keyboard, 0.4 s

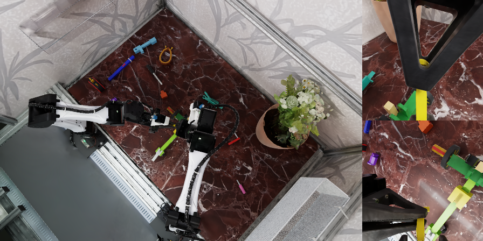R -2 940 182, -43 81 39, 83 53 -18, 25. L -37 981 193, 94 30 -19, -21 5 -98, 7. Camera 1166, 0 98 21, 100 0 0

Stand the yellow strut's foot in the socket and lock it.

R> a1 r1 x20 L> x7
